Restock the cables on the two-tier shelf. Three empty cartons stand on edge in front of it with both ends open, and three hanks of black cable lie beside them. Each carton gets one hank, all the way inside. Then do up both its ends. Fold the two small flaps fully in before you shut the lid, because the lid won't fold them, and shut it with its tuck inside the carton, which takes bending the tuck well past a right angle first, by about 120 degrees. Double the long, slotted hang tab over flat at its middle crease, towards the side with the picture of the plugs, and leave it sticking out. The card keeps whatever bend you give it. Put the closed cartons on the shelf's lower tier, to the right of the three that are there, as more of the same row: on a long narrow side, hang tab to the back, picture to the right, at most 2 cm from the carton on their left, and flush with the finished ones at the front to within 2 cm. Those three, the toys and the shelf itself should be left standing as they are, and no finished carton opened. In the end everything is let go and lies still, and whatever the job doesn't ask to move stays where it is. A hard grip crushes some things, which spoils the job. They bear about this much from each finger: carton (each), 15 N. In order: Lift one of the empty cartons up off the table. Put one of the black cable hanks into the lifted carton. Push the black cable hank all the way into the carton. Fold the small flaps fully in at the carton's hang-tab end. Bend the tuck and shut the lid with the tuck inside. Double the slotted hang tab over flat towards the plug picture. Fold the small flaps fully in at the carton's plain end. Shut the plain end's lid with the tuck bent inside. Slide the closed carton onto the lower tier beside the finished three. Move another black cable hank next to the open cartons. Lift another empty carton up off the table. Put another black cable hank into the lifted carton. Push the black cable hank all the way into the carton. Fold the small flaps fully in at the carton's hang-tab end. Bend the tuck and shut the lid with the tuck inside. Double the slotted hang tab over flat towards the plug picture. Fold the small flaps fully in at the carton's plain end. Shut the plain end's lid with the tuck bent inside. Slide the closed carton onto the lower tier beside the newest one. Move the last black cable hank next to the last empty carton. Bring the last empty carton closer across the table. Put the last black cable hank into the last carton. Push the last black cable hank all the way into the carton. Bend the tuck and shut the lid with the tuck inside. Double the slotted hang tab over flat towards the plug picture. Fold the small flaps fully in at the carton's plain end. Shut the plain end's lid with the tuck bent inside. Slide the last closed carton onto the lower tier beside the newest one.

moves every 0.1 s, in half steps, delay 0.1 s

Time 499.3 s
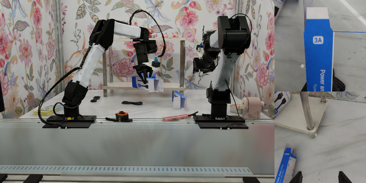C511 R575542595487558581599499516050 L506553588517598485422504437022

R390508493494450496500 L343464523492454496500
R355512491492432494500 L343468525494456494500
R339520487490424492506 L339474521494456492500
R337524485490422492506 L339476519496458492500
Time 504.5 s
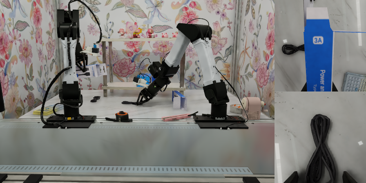C511 R497582594434571522532501595061 L428540601532595500483506402022

hold
R500500500500500500473
R500500500500500500473
R500500500500500500486
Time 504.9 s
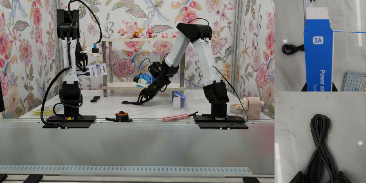C511 R497582594434571522532500595045 L428540601532595501483506402022

R500500500500500500491
R500500500500500500491
R500500500500500500491
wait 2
R506484502500502496490
R512470505502506492490
R513428515531508483490
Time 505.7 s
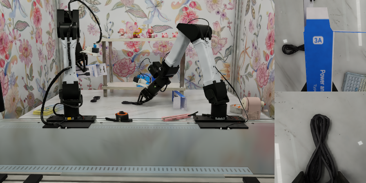C511 R497582594434572522533500595045 L428540601532595501483506402022

R513388527563510475490
R501350524597504470490
R499338518617502467490
R494340510624502464490
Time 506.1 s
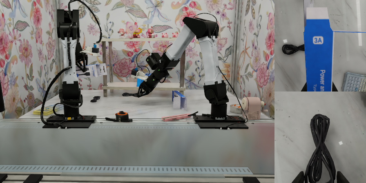C511 R496566594443567548531464588045 L428540601532595501483506402022

R492340508629504466490
R484332501631506470490
R476320491633508476490
R461336482631504474490
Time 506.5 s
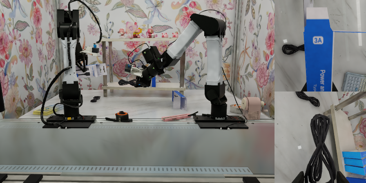C511 R491551589448540576514417553045 L428540601532595501483506402022

R451354474629504470490
R431410485601502467490
R416454494572502465490
R428460507545502478490
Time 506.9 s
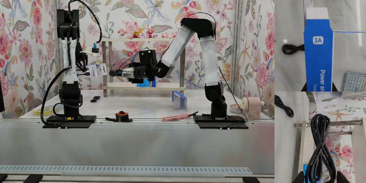C511 R481543585446511584496401511045 L428540601532595501483506402022

R441448513530502493490
R470448511518504503490
R484460507512504503490
R492472502508504504490
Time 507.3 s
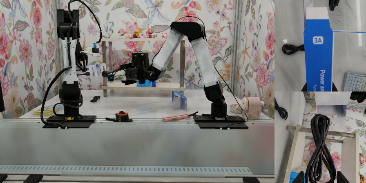C511 R473542587446505584487401498045 L428540601532595501483506402022

R492474502508502504490
R492474502506502506490
R492474502506502506490
R494474502504502506490
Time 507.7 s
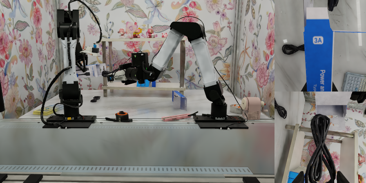C511 R473541587447505585486401497045 L428540601532595501483506402022

R496482500504500506490
R498492500
hold
hold
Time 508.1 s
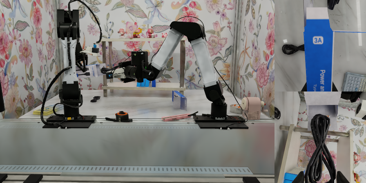C511 R472538587447501585489401494045 L428540601532595501483506402022

hold
hold
R506500504500506500490 L508502500500504500500
R512500507500510500490 L516502501500506500500
R514498507500510500490 L524502501500508500500
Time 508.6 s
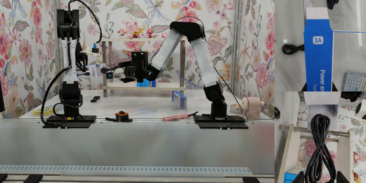C511 R472538587448501585489401494045 L428540601532595501483506402022

R512498507500508500490 L528502499500510500500
R508498504 L530502499500510500500
R506498504 L526502499500510500500
R504498502 L518502499500506500500
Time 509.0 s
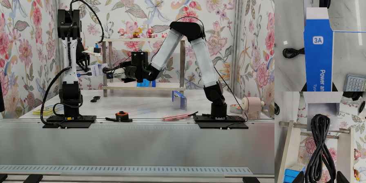C511 R474538588451501587489401495045 L432540601532595499479506402022

R504498502 L512500499
R504498502 L508502500
L508502500
L508502500
L508502500
L506500500
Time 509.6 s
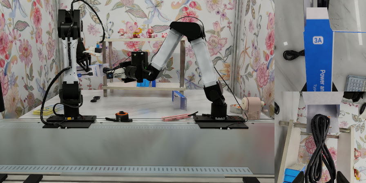C511 R474538588451501587489401495045 L433540601532595499478506403022

hold
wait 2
R502498500 L508500500502506500500
L514502499502510500500
L522502499502512500500
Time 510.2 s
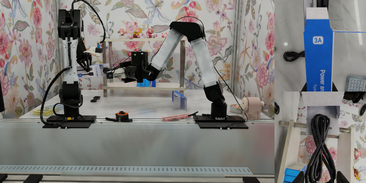C511 R474538588451501587489401495045 L434540601532595499476507403022

R502496500500500502490 L524502499502514500500
R500498500 L530502497500512500500
R500500500500500500490 L534502496500510500500
R500502500 L542502494498508500500
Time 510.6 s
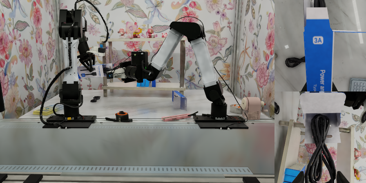C511 R474538588452501587489401495045 L439540600532595497470507405022

R500504500498500498490 L546502492496506500500
R500506500 L550502490494502502500
R500508500 L549502488494500502500
R500508498498500496490 L545502488492498502500
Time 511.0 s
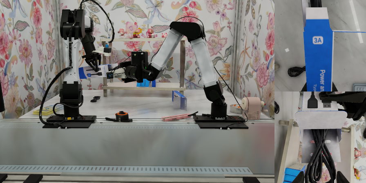C511 R474538589452501588489401495045 L448540599531595493464505407022

R498510498 L541502488492496502500
R496510498 L532502489494496500500
R496510498498498494490 L526502489494498500500
R494510496498496494490 L514502491
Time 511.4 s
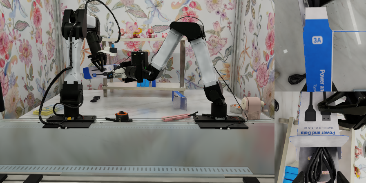C511 R475538589454501589488401495044 L453540598530595492464504407022

R494510496498496496490 L508502494
R492508496498496496490 L504502494
R494508496498496496490 L502502494
R494508496498496496490 L502502494
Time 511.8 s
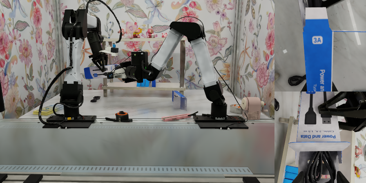C511 R475539589454501589488401495044 L454540597530595492464503407022

R494508496498496496490 L502502496
R494506496 L502502496
R494504496 L502502498
R496502498
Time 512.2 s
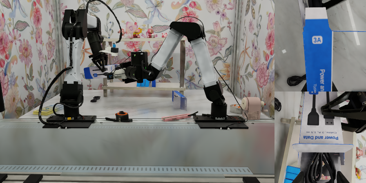C511 R475539589454502588487401496044 L454540597530595491465502406022

hold
hold
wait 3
R498498498500498500514 L498502500
R498498498500498500506 L494502502
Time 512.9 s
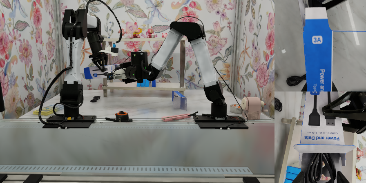C511 R474540588452504588486401496047 L454540597530595491465502406022

R500494500500500502519 L494502504
R506490504502504506513 L492502504
R508488506502506506509 L482502507502500500500
R508490506502506504500 L472502511504500500500
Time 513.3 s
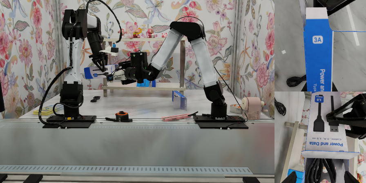C511 R473541588450505586484401497066 L455540596531595490464502407022

R508490506502506506500 L457502514506498500500
R508488504502506506500 L445502519506496500500
R506490504502506504480 L449502516506498500500
R506494504500504504480 L459502512
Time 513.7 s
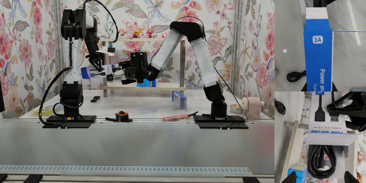C511 R474541588451505587485401497057 L448540598531595493467504406022

R504494502500504502461 L474502507
R502494502500502502472 L484502505502500500500
R502498502500502502477 L502502500
R500500500500500500491 L518504497498498502500
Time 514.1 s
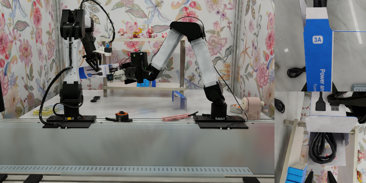C511 R474541588452505588485401497015 L446540599532595494466505406022

R500500500500500500495 L536504492496498502500
R500502500 L549504488494500502500
L551504486494498504500
R500504500500500498500 L547504484492496504500
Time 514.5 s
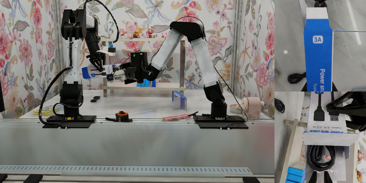C511 R474541588452505588485401497010 L454540597531595491462503407022

L536504488494492504500
L526504491494492504500
R500502500 L514504495496494502500
L510504498
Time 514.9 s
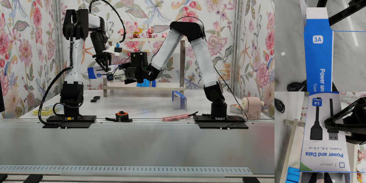C511 R474541588452505588485401497010 L459540595530595488463501407022

R500496500500500502515 L490504504502498502500
R498492498502498504515 L472502511504500500500
R498488498502498506526 L457502516
R498486498502498508518 L445502519506496500500
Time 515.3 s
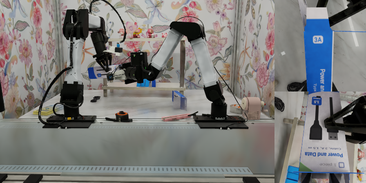C511 R475540589453504588485401497028 L459540595530595489463501407022

R498490498502498506540 L455504514
R498492498502498504540 L474504509502498502500
R498496500500498502532 L502504498500500502500
R498500498500498500512 L518504493496498502500
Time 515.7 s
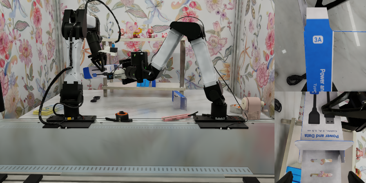C511 R475539589453502588487401496084 L453540597531595491466503406022

L524504491496500502500
L520504491
L508504496
hold
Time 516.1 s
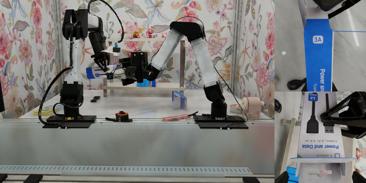C511 R474539588453502588487401496088 L458540596531595490464502407022

L496504500
L496504500
L496504500
L496504500
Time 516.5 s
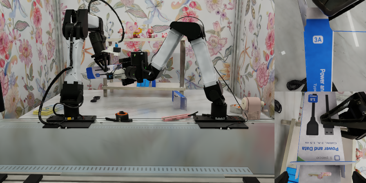C511 R474539588452502588487401496088 L458540596531595489465501406022

L496502502
L496502502
L496500502
L496500502
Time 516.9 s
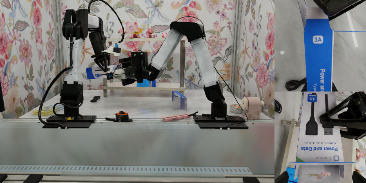C511 R474539588452502588487401496088 L458540595531595489465500406022

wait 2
R500500500500500500460 L498500502500498502500
R500500500500500500460 L498500502498492502500
R500500500502500494470 L508500498498492502500
R500500500506500490491 L516500495496492502500
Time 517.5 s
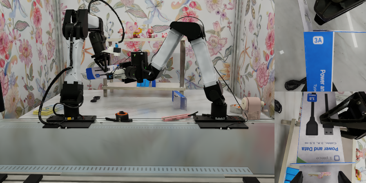C511 R474539588452503588487401496046 L458540595531595489467500406021

R500500500506500490495 L520500493496496502500
R500500500504500492500 L522500491
R500500500500500500500 L516500493
R498500500496500508500 L516498495
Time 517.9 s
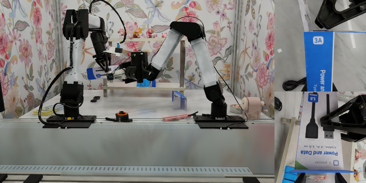C511 R475539589453503588484401494040 L459541595529595489470498405021

R498500498489498521500 L514498495
R498500498483498531500 L514498495
R500506500483500525500 L496498502502504498500
R502510500487502517500 L478498511504506496500
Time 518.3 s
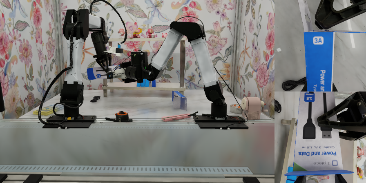C511 R475539589453503588491400498040 L459541595528595488470497405021

R511510483477506523491 L480498509504506496500
R523508467467512532491 L486498507504504496500
R520502451458510554477 L494498504502504496500
R518502447455510574481
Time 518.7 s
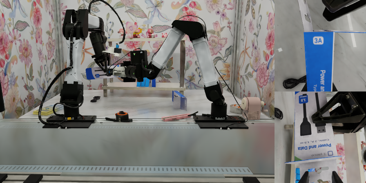C511 R475538585454504588505400508027 L457541595529595489469499405021

R506516454446508591478
R496526460440506599487
R487524471433504611500
R479520479427506619500
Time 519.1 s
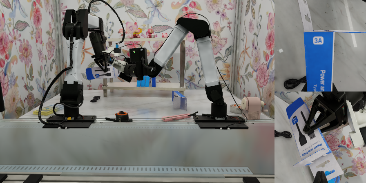C511 R473535576452505587547417530000 L457540596530595489468499405021

R474520491429508615500
R466518500433508609500
R470526505448508584500
R476536507459506558500
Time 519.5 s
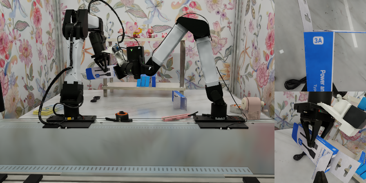C511 R469532574450503587583474549000 L457540596530595489467500406021

R486538507473506531500
R490530504485504515500
R494528504490504504500
R494530504494504498500
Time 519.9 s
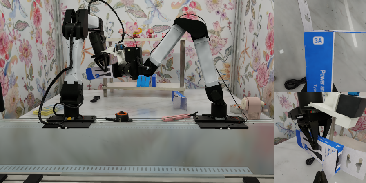C511 R468533574451504587587492549000 L457540596530595489467500406021

R494530504496504496500
R494530504496504494500
R496526502498502494500
R500514500
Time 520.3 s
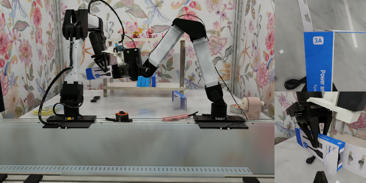C511 R467535575451505587587493549000 L457540596530595489467500406021

R500504500
hold
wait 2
R485506513496498494500
R469512527494496490500
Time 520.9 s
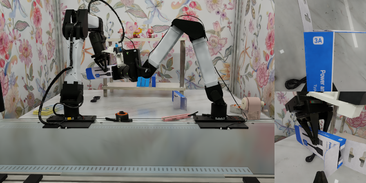C511 R467536575452506588587492548000 L457540596530595490467500406021

R468510540494498494500
R478510543496498498500
R500510538
R513504527
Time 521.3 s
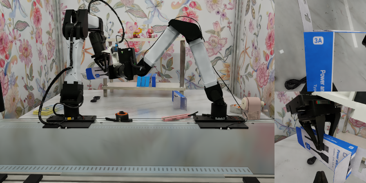C511 R462537580452509587587491549000 L457540596530595489467500406021

R519498519
R525496515
R535496510
R540488508
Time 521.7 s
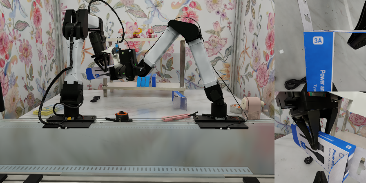C511 R464539582452511587586490549000 L457540596530595489467500406021

R543474510502500506500
R539466510504500508500
R537466512504498508500
R541468516504500508500
